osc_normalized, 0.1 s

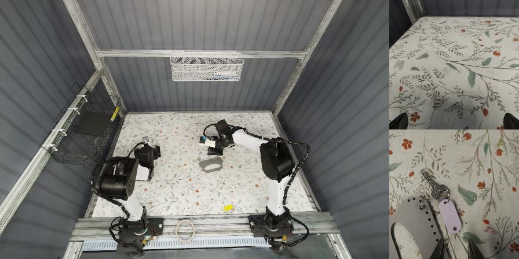R 370 -40 55, 6 51 -86, 99 -15 -2, 23. L 403 331 61, 88 25 -40, 23 -97 -11, 95. Camera -119 67 876, 63 -2 -78, -3 -100 1

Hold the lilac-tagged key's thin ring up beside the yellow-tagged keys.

[-0.006, -0.033, 0.043, 0.041, -0.005, -0.007, 0.53, -0.002, -0.043, 0.002, -0.007, 0.056, -0.056, -0.80]
